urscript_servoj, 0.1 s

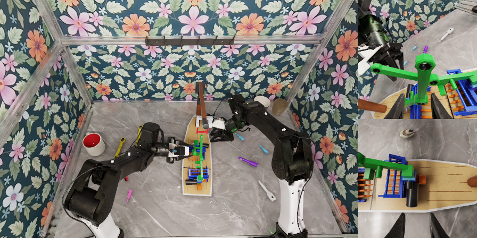R joints 15 124 105 -58 -38 -66, 424 -91 109, -1 64 -77, 100 -7 -7, 33. L joints -21 97 51 17 59 59, 324 23 161, 10 -96 -28, -85 7 -53, 37. Camera -107 72 900, 63 -1 -78, -1 -100 0
servoj([0.2551, 2.1691, 1.8327, -1.0178, -0.6698, -1.1529]) # right
rq_move(168) # right
servoj([-0.3629, 1.6953, 0.8827, 0.2963, 1.0239, 1.0380]) # left
rq_move(157) # left

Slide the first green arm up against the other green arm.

rq_move(167) # right
servoj([-0.3788, 1.7364, 0.8811, 0.3581, 1.0107, 1.0118]) # left
rq_move(158) # left
